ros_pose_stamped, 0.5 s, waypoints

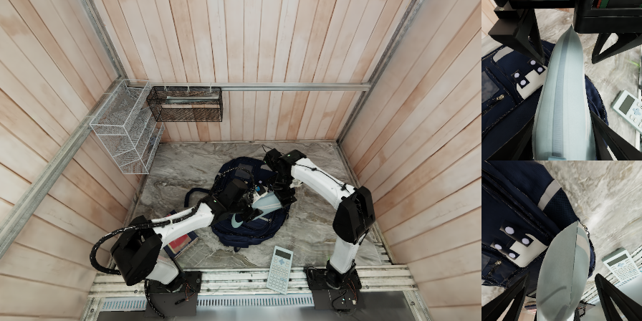R 289 -111 134, -3 4 -100, -90 -44 0, 93. L 253 -16 131, 32 -67 -67, -90 -43 0, 68. Camera -117 52 888, 63 -1 -78, -2 -100 0
right_pose: {position: {x: 0.2885, y: -0.1110, z: 0.1341}, orientation: {x: -0.849, y: 0.528, z: 0.023, w: 0.011}}
right_gripper: {position: 0.0928}
left_pose: {position: {x: 0.2527, y: -0.0163, z: 0.1311}, orientation: {x: 0.772, y: -0.488, z: 0.344, w: 0.219}}
left_gripper: {position: 0.0681}

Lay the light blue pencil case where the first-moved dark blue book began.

right_pose: {position: {x: 0.2845, y: -0.1131, z: 0.1275}, orientation: {x: -0.843, y: 0.537, z: 0.028, w: 0.003}}
right_gripper: {position: 0.0930}
left_pose: {position: {x: 0.2527, y: -0.0163, z: 0.1312}, orientation: {x: 0.772, y: -0.488, z: 0.343, w: 0.219}}
left_gripper: {position: 0.0476}
